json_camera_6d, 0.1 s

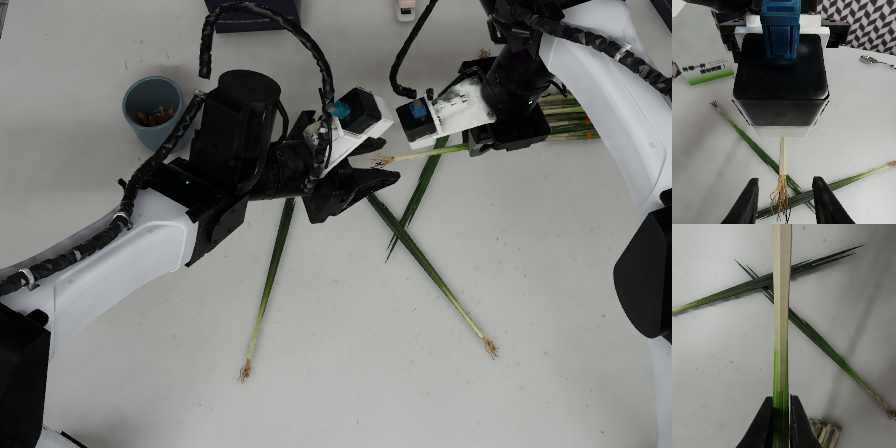R 158 -91 833, -18 43 89, -30 -88 37, 8. L 48 -67 796, 87 -11 47, 31 88 -37, 40. Camera 876, -6 -35 -93
{"right": {"position": [0.158, -0.091, 0.833], "rotation": [-0.936, 0.205, -0.288, -0.305, -0.879, 0.366], "gripper": 0.008}, "left": {"position": [0.048, -0.067, 0.796], "rotation": [0.375, -0.470, -0.799, 0.311, 0.876, -0.369], "gripper": 0.040}}

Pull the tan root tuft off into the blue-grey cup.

{"right": {"position": [0.158, -0.091, 0.833], "rotation": [-0.937, 0.204, -0.285, -0.303, -0.880, 0.366], "gripper": 0.005}, "left": {"position": [0.048, -0.067, 0.797], "rotation": [0.377, -0.466, -0.800, 0.315, 0.877, -0.363], "gripper": 0.040}}
